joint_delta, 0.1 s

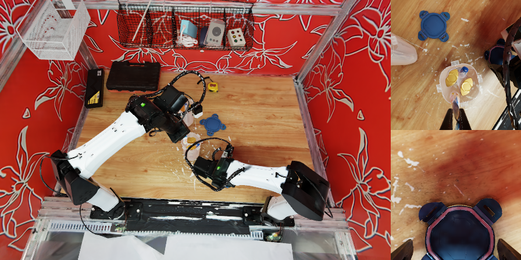R joints 65 87 46 -46 26 84, 170 -118 34, 41 -14 -90, -34 -94 -1, 93. L joints -44 90 91 -66 8 11, 253 39 221, 22 -38 -90, -83 -56 4, 6. Camera -112 -10 908, 48 1 -88, 4 -100 1

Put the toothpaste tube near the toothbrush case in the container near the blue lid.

R500500500500499500501 L502497469534502504494
